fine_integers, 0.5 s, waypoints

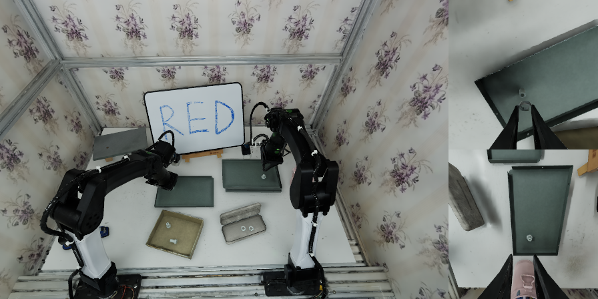R 378 -237 152, -1 21 -98, 100 0 -1, 27. L 357 144 51, 22 -10 -97, -39 -92 0, 16. Camera -146 -66 863, 65 -2 -76, -2 -100 0
37819,-23652,15208,-20994,-21064,-2116,2748,35665,14383,5149,30058,-6157,3611,1612

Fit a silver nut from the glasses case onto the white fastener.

37832,-23629,15236,-20988,-21062,-2137,2816,35547,14463,4906,30071,-6170,3555,1130
